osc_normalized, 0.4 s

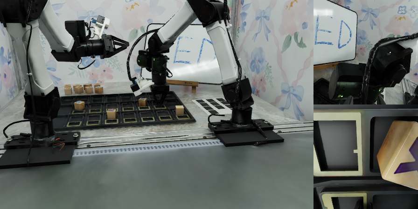R 277 -82 18, 1 0 -100, 100 0 1, 11. L 288 50 254, 28 -96 2, -88 -25 40, 27. Camera -756 90 373, 93 -15 -32, -16 -99 0

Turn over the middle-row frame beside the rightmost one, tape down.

[-0.007, -0.001, 0.239, 0.015, -0.002, -0.015, 1.00, 0.000, 0.000, 0.000, 0.000, 0.000, 0.000, 0.43]
